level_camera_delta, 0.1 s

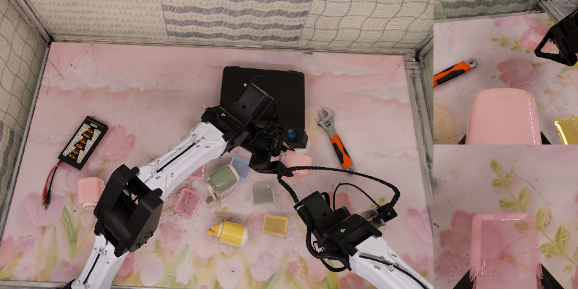R 314 836 103, 50 83 25, 45 0 -89, 54. L 174 781 250, 79 54 -29, -30 -6 -95, 54. Camera 911, 0 94 35, 100 0 0

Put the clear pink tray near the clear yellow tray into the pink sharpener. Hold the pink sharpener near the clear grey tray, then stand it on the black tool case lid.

R489492501502482497459 L468438483505506491459
